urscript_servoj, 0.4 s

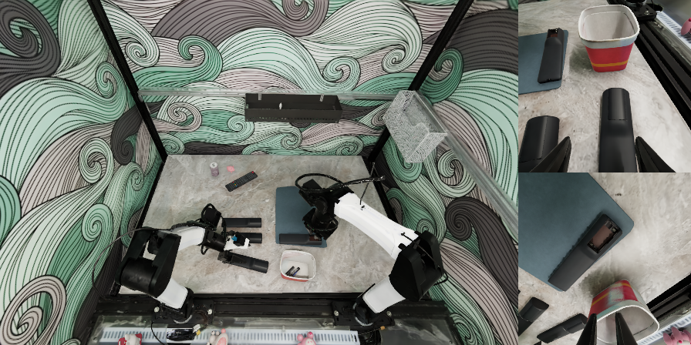R joints 33 92 76 -74 -1 79, 231 -149 138, -2 1 -100, -73 -69 1, 18. L joints -15 90 34 -24 58 82, 186 104 61, -14 -85 -51, -98 20 -6, 57. Camera -119 64 901, 64 -1 -77, 1 -100 2
servoj([0.5708, 1.6140, 1.3226, -1.2941, -0.0222, 1.3874]) # right
rq_move(206) # right
servoj([-0.2582, 1.5659, 0.5848, -0.4197, 1.0167, 1.4332]) # left
rq_move(103) # left

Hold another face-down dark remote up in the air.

rq_move(207) # right
servoj([-0.2133, 1.6597, 0.5986, -0.5302, 1.0621, 1.5864]) # left
rq_move(104) # left
